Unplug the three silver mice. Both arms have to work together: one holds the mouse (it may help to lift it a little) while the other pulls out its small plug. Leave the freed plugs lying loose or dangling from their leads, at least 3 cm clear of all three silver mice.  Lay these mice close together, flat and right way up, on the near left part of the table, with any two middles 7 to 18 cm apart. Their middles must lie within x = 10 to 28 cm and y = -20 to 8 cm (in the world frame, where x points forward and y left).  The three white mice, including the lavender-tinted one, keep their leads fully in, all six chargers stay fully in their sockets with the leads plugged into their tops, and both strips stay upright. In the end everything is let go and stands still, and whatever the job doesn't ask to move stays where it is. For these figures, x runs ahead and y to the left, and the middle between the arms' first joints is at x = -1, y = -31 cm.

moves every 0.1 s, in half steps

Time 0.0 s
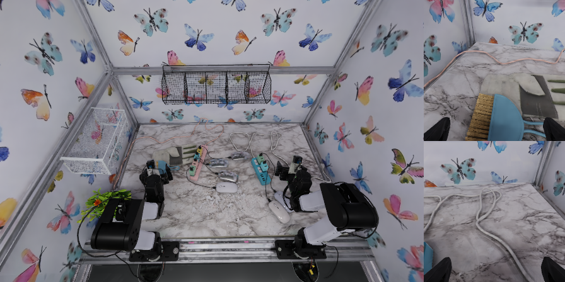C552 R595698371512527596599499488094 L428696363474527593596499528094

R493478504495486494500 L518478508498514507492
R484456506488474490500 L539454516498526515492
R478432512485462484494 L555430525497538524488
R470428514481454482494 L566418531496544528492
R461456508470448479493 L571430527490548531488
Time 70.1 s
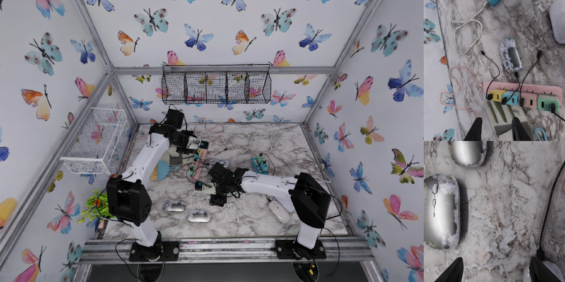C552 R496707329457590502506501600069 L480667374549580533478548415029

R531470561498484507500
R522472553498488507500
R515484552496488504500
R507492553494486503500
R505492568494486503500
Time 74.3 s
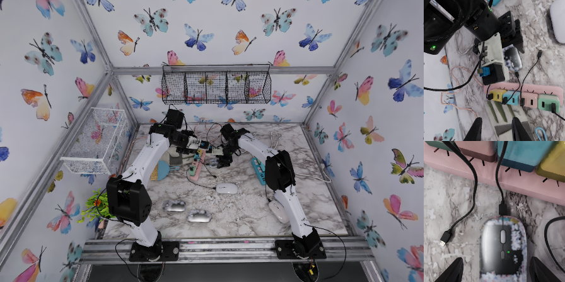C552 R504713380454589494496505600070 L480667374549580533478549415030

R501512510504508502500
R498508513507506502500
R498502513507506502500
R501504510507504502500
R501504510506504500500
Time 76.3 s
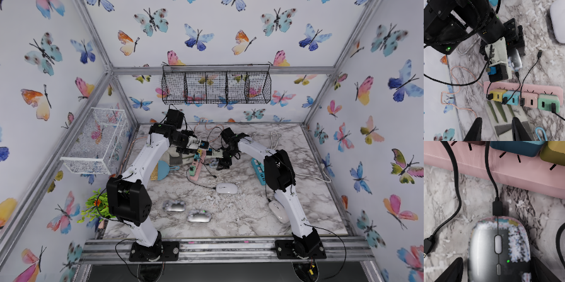C552 R504720381453588497499503600070 L480667374549580533478549415030

hold
R501496501
R501496501
R501496501
hold
hold
hold
hold
R500496500
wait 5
R500496500501500499474
R500496500501500499474
R500496500500500500485
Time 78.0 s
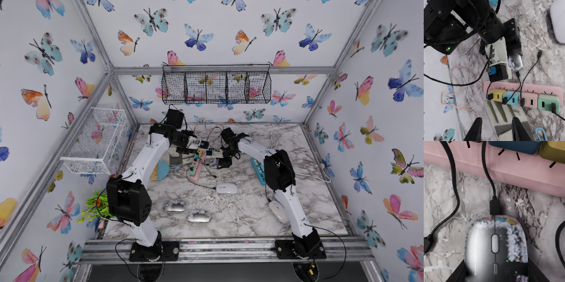C552 R504720381453588497499503600054 L480667374549580533478549415030

R499496499500500500490
R499496499500500500490
R499496499500500500490
R503476500
R506454500
R515430505502502517490 L515514505
R523412514504504534490 L531526513
R533404519503504548490 L549546521
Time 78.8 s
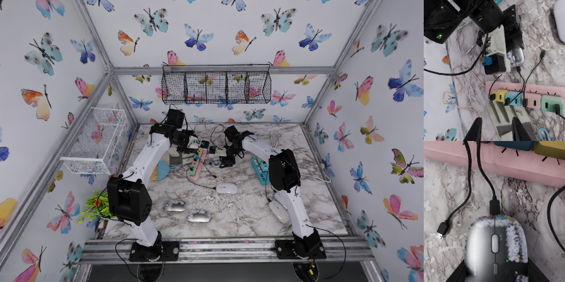C552 R510713380451587497502505600054 L481668375549580535478550416030

R530400524506502557490 L563564524
R505426520508498550490 L549556515
R494434511508494547490 L546552521
R490444507505494544490 L541544522
R489450502504492540490 L540540520
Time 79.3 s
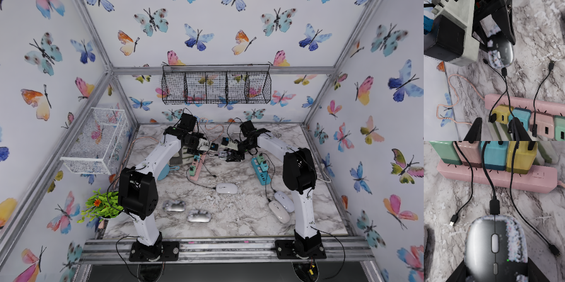C552 R516702383433574500506505600054 L491677379549580534477549416030

R490458507506494530490 L539544516
R487464509507494523490 L531542513
R483472505505494517490 L525538512
R483476502505494514490 L522536510
R486478502505494514490 L520532507
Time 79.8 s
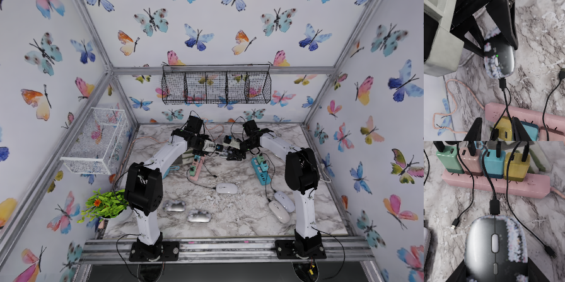C552 R517700383428570501506505600054 L496683382549580534478550416030

R486478502505494514490 L518530505
R489482502505496512490 L517530504
R491486502502496509490 L515530502
R496490501 L515532502
R499494501 L513528499
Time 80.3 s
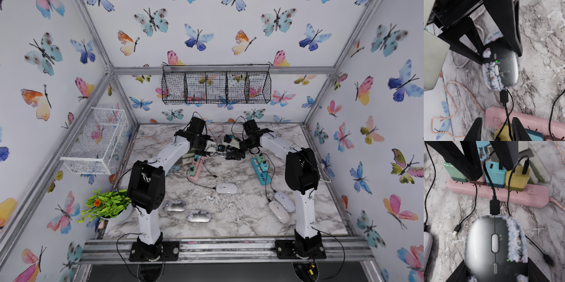C552 R515698383425566500503503600054 L498685383549580535478550416030

R500496503 L510524496
R501498504 L506520495
R501498504 L506516495
R501498504 L506516495
R500498503 L506518495
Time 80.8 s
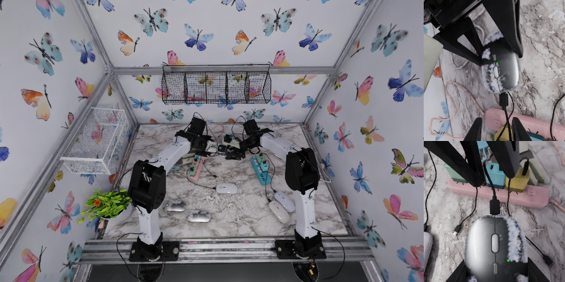C552 R515697384424565500503503600054 L498686384549580535478550416030

L506516495
L503512494
L501504499
hold
hold
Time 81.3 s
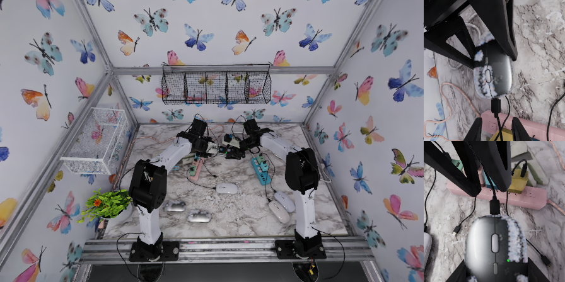C552 R515697384424565500503503600054 L499688383549581534479548415030

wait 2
L504506504
L507514507
L510516508
L510516508
L510514508
L510512508
